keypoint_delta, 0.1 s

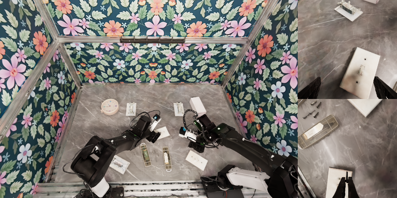R 242 823 320, -32 94 10, 44 6 90, 5. L 43 844 430, 49 67 56, 71 6 -70, 87. Camera 923, 1 79 61, 100 -2 0

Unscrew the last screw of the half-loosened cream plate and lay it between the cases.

R466504494485493504477493496 L501490505490516463517520476
